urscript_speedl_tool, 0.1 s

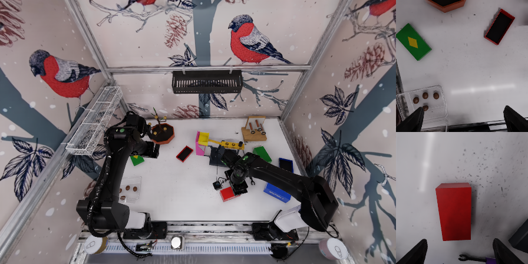R 158 800 303, -9 100 -1, -30 -2 95, 75. L -255 652 409, 3 96 28, 99 0 -11, 90. Camera 899, -2 77 64, 100 2 0

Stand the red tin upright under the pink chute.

speedl(in_tool([-0.002, -0.005, 0.005, 0.00, 0.00, 0.00]), a=5) # right
rq_move(46) # right
speedl(in_tool([0.000, 0.000, 0.000, 0.00, 0.00, 0.00]), a=5) # left
rq_move(0) # left
